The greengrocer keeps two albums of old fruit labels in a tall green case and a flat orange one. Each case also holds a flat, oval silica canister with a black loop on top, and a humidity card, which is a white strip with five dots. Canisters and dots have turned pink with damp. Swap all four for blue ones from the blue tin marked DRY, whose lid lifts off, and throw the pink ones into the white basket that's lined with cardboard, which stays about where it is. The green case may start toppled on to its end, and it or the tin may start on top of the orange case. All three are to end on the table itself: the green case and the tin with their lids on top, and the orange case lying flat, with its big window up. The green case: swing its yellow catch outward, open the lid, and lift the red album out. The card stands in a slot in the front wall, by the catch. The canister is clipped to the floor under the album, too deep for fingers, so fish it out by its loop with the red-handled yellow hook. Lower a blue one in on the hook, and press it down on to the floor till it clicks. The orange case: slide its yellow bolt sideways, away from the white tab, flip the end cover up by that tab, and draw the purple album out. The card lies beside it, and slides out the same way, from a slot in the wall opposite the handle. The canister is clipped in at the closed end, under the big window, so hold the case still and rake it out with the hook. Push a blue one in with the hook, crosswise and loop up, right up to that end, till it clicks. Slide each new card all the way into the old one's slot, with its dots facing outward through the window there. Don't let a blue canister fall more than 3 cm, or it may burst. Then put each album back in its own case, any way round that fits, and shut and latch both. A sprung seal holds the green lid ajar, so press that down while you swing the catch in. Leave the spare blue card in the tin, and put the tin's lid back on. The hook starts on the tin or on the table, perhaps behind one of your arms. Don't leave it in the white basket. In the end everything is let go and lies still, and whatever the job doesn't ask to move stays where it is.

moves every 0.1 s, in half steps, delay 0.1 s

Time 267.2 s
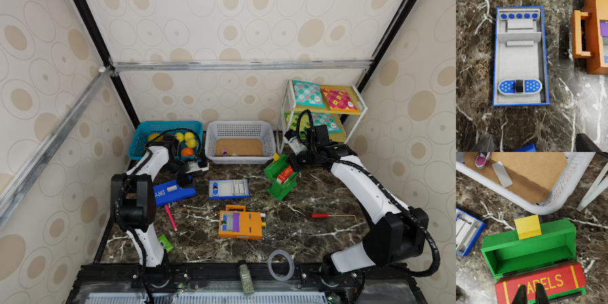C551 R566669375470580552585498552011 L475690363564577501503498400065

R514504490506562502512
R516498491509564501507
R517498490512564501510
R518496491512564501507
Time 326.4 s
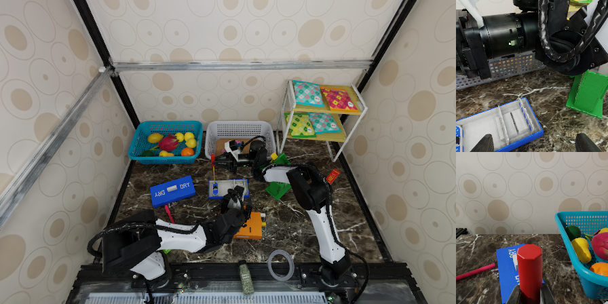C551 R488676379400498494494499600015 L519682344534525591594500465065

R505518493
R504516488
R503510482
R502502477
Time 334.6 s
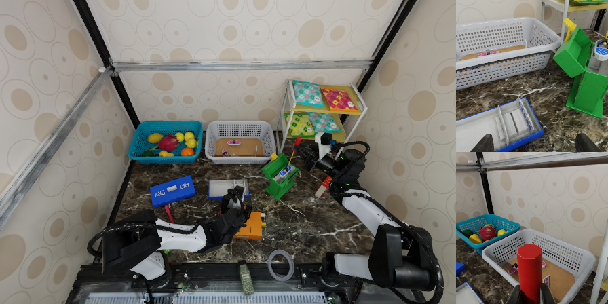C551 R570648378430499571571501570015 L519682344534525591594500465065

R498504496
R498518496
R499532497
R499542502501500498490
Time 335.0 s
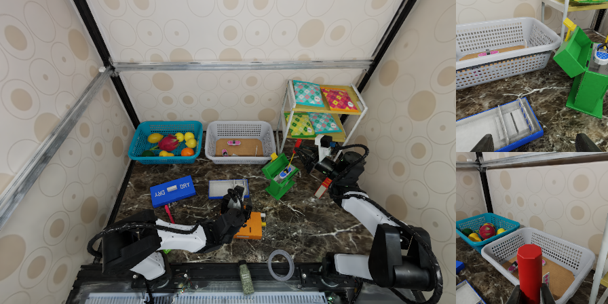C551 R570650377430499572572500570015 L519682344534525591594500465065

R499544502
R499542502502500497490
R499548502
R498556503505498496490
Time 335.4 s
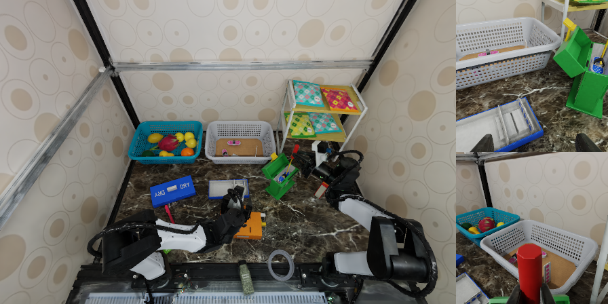C551 R570658377430501572572502570015 L519682344534525591594500465065

R498562503505498496490
R499556502507498497490
R497532501509498497490
R497508501512500496490
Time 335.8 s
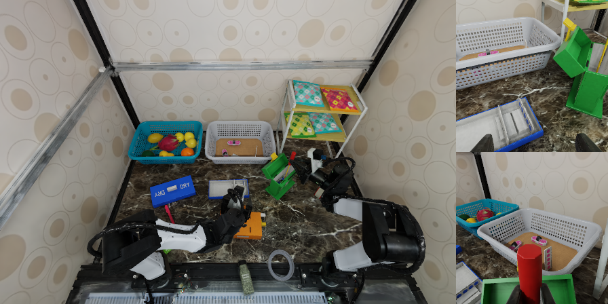C551 R570670377430503572572504570015 L519682344534525591594500465065

R497492501512500496490
R497492501509500497490
R497498501507498497490
R499510497
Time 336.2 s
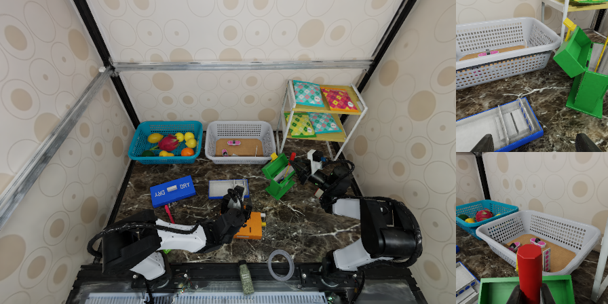C551 R570669377430500572572501570015 L519682344534524591594500465065

R501520496
R503528495
R504526498
R501514498
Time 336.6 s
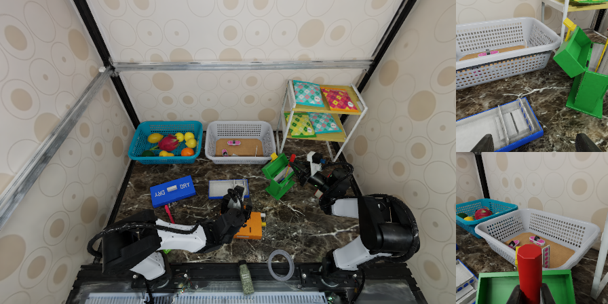C551 R571672377431500572572501569015 L519682344534524591594500465065

R498512499
R497512498
R497518498
R497522498
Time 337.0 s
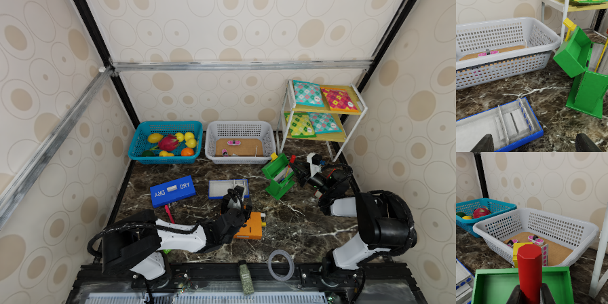C551 R571674377431499572572500569015 L519682344534524591594500465065

R496520499
R493518500
R494514498
R494510498
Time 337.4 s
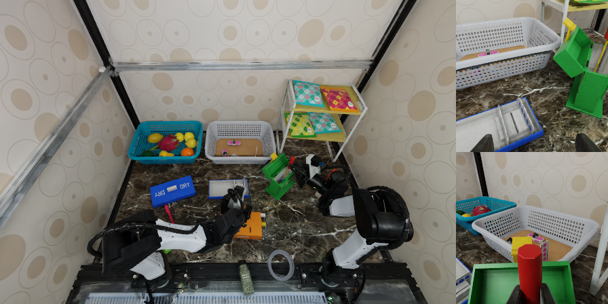C551 R571676378431499572572500569015 L519682344534524591594500465065

R497508498
R496508499
R496510499
R496510499
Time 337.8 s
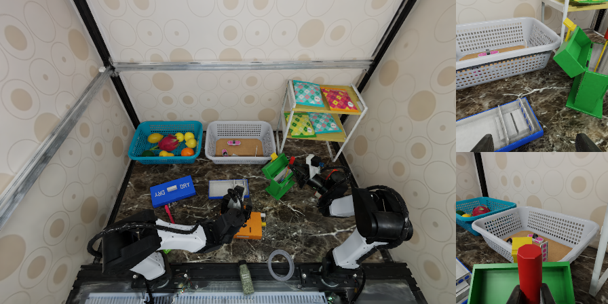C551 R571676378431499572572499569015 L519682344534524591594500465065

R497510498
R498508499
R498508499
R500508500
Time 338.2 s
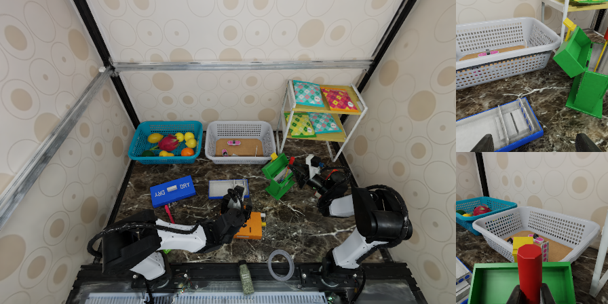C551 R571676377430499572572499570015 L519682344534524591594500465065

R500508500
R500508500
R500508500
R500508500
R502508501
R500508500
R500508500
R500508500
R500508500
R503502502
R505496506
R513496514
R518496520
R523494526
R526492530
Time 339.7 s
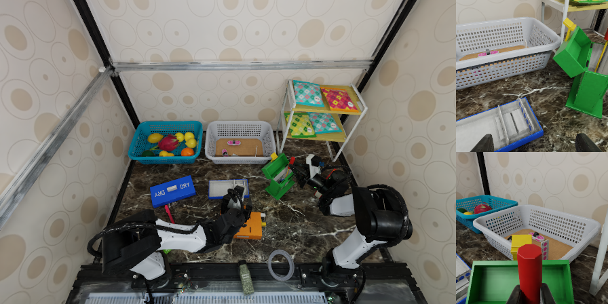C551 R572677378429500571571499571015 L519682344534524591594500465065

R520488524
R513486516
R508480513503520499490
R509476511503536499490
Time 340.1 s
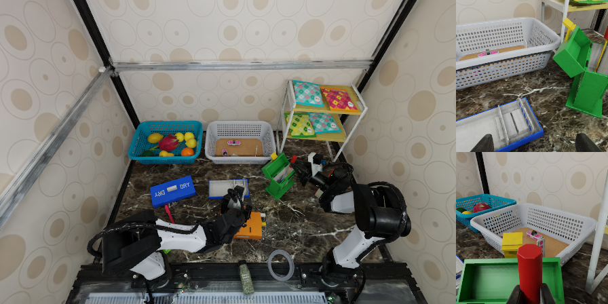C551 R574678380429501570570500571015 L519682344534524591594500465065

R512470511502552501490
R513466509504560501490
R515462510506562502490
R516460511508564503490
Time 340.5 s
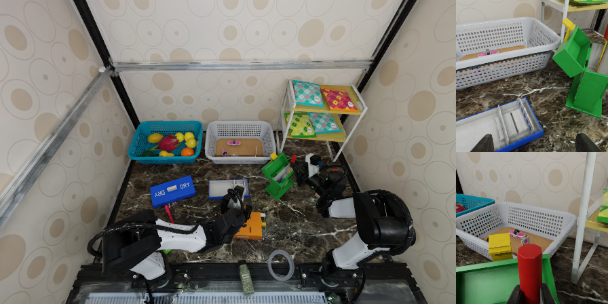C551 R574678381446504584584500554015 L519682344534524591594500465065

R519460508509564504490
R519460504509566504490
R522462500510568507490
R524466497510568507490
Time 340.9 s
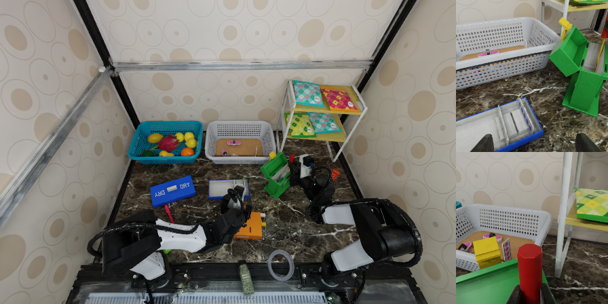C551 R572677381470505595595497530015 L519682344534524591594500465065

R525468495509570508490
R526472494509570508490
R528472498509554508490
R530474502509538508490
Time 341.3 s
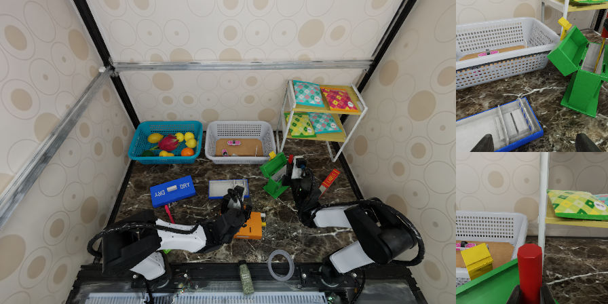C551 R570676380497504600600495503015 L519682344534524591594500465065

R528476502508522510490
R524476504508516510490
R521476505509514508490
R521476505509514508490
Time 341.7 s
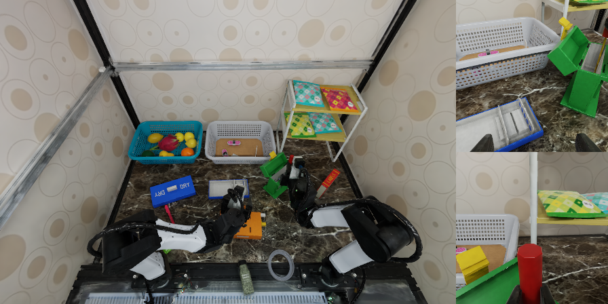C551 R571676379504503600600495497015 L519682344534524591594500465065

R517476504507512507490
R512478504508508506490
R508478503508504503490
R501478503508500503490
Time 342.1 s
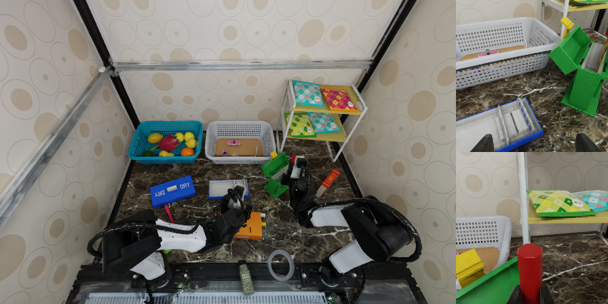C551 R573676380509503600600497491015 L519682344534524591594500465065

R499478502508500503490
R498480503508498503490
R498480503508498503490
R496482502506496502490
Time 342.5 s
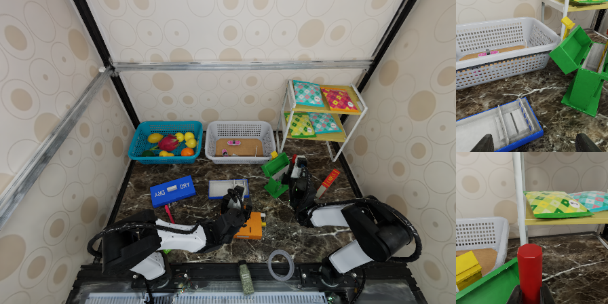C551 R574675380511503599599497489015 L519682344534524591594500465065

R491488499505494503490
R487494498503494502490
R490494498502494501490
R491498499
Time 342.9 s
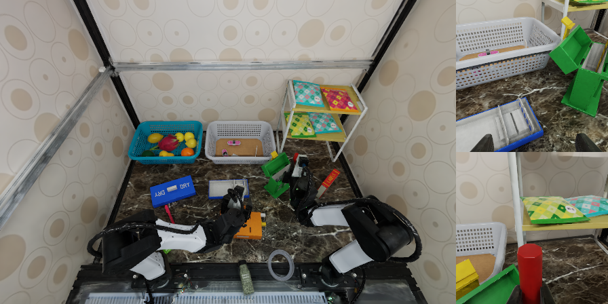C551 R575673380512500599599498488015 L519682344534524591594500465065

R494500498
R494500498
R497500498
hold
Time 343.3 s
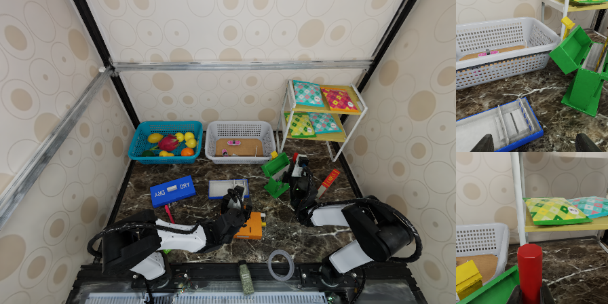C551 R574673380510500599599499490015 L519682344534524591594500465065

hold
R500506500
R500506500
R500506500
R498510503497508501490
R495514507497516501490
R496516509497520501490
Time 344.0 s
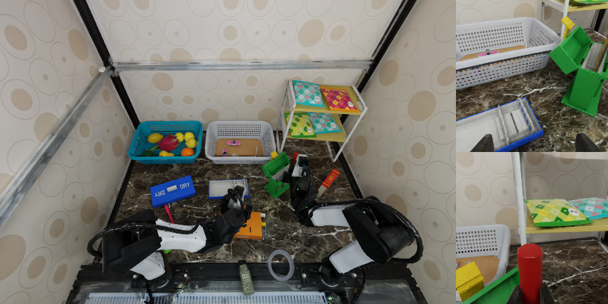C551 R574672380511499599599499489015 L519682344534524591594500465065

R499522509497518501490
R507522507500516500490
R507516505502512501490
R505516503502508501490
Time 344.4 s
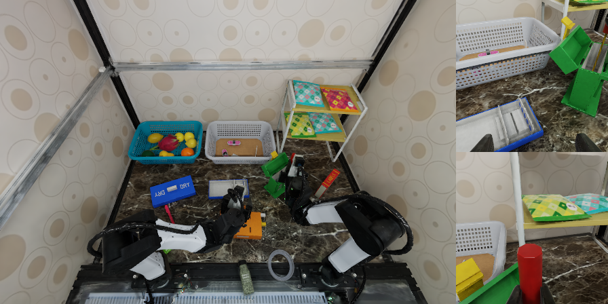C551 R573675381516500599599498484015 L519682344534524591594500465065

R501522503
R501526503
R499530502
R499536502
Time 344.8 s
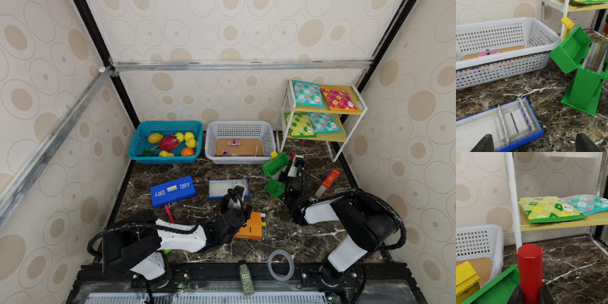C551 R573675381519498598598500481015 L519682344534524591594500465065

R499540502494502498490
R496544502492500497490
R497550501491500496490
R497554501489500495490
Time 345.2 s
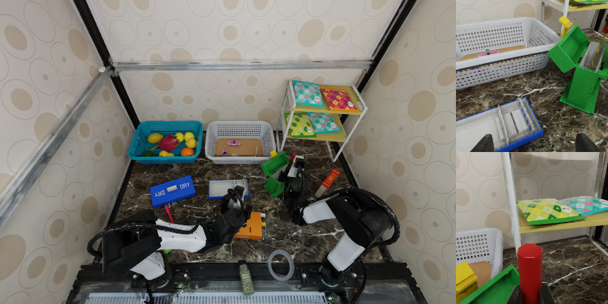C551 R574675382520496598598502480015 L519682344534524591594500465065

R497552501487500494490
R500500500500500500490
hold
hold
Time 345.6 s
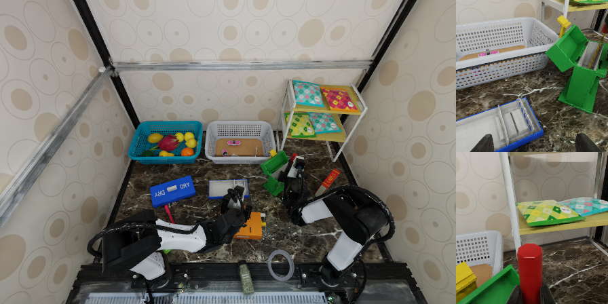C551 R574675382521494598598503480015 L519682344534524591594500465065

hold
hold
hold
R497496508492496497490
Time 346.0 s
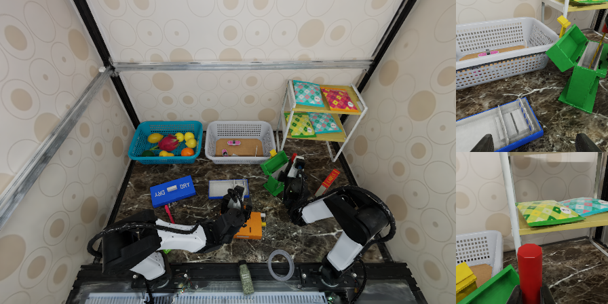C551 R574675382521494598598503480015 L519682344534524591594500465065

R496490517484494491490
R494490515486494493490
R496498512491496496490
R498516506491498496490
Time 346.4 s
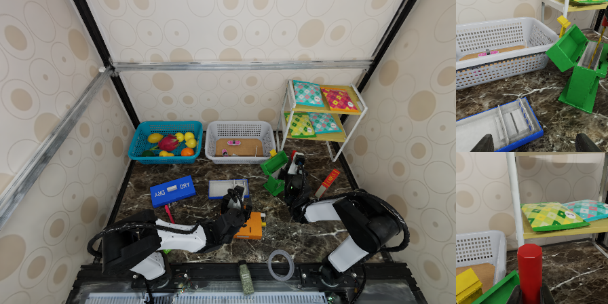C551 R573671383518497598598500482015 L519682344534524591594500465065

R499518504492500497490
R502512504
R502506504
R502502504
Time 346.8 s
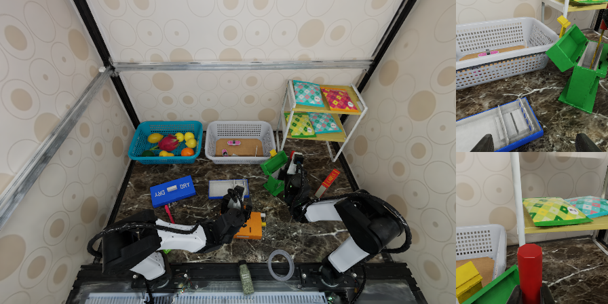C551 R572673383517500599599498483015 L519682344534524591594500465065

R502502504
R499502504
hold
R499504502
hold
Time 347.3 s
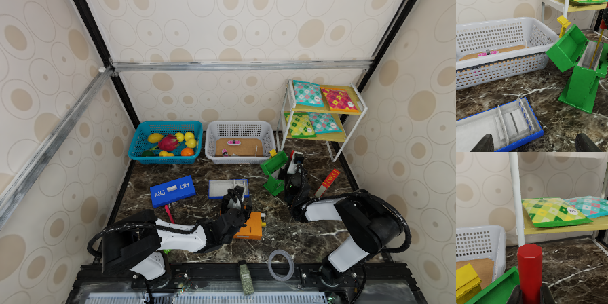C551 R572673384517500599599498483015 L519682344534524591594500465065

hold
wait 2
R499506502
R498510503
R496510502
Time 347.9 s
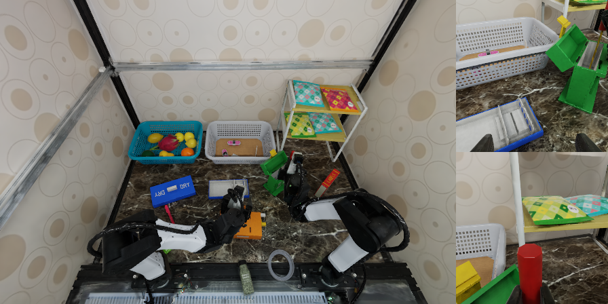C551 R572674384517501599599498483015 L519682344534524591594500465065

R497510501
R497516501
R498518499
R497524498
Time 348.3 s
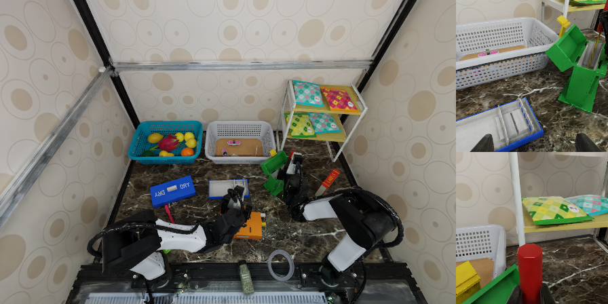C551 R572675384518499598598499482015 L519682344534524591594500465065

R497530498
R495530497495498497490
R495536497493498495490
R495538497493498495490
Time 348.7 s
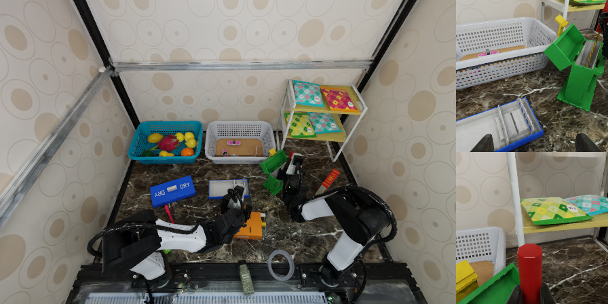C551 R572676385519498598598500481015 L519682344534524591594500465065

R498526496
R499528494
R499534494495498497490
R497536493492498497490
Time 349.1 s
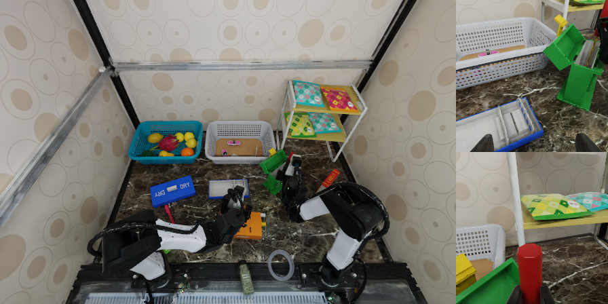C551 R572678385519497598598501481015 L519682344534524591594500465065

R497534493491496496490
R497536493489496495490
R497536493489496495490
R496534492489496495490
R496534492487496494490
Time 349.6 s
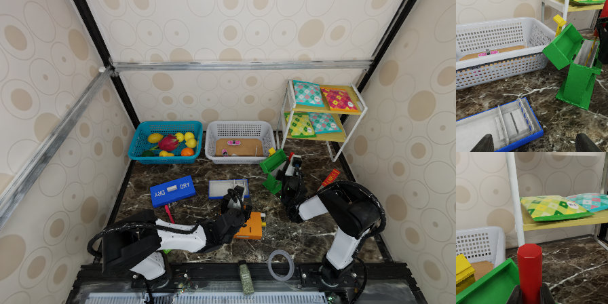C551 R572678385519496598598502481015 L519682344534524591594500465065

R497534493487496494490
R499534494487496494490
R499534494487498494490
R498534496487498494490
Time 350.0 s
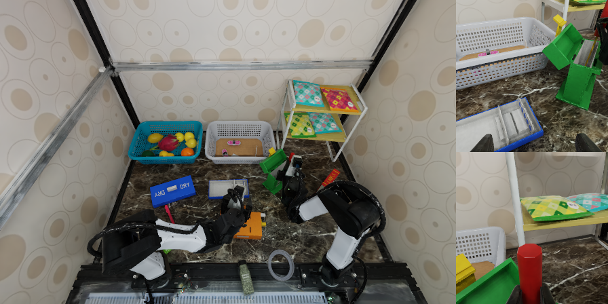C551 R572678385518495598598503482015 L519682344534524591594500465065

R498532496487500494490
R498532496487500494490
R500522500486498493490
R501510503486498493490
R504500505487496491490
